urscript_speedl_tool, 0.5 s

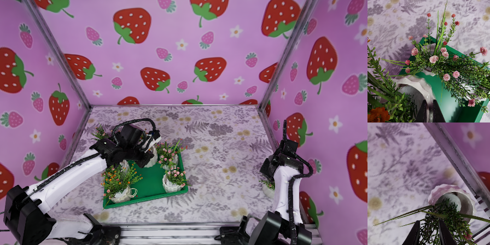R 377 756 340, 24 93 30, 81 -2 -59, 25. L -145 705 402, 41 83 38, 68 0 -74, 9. Camera 887, 0 77 64, 100 0 0

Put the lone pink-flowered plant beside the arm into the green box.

speedl(in_tool([-0.004, 0.015, 0.020, -0.01, 0.01, 0.00]), a=5) # right
rq_move(184) # right
speedl(in_tool([0.001, 0.002, -0.001, 0.00, 0.01, 0.00]), a=5) # left
rq_move(255) # left
